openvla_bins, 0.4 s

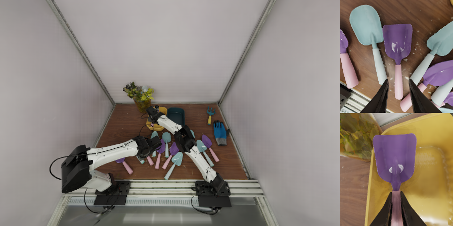R -149 53 938, -22 6 97, 95 23 21, 18. L -171 281 720, -17 43 89, 81 -45 38, 42. Camera 800, -2 -64 -77

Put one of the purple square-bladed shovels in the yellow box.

128 127 126 129 127 127 99 128 147 150 128 128 128 104
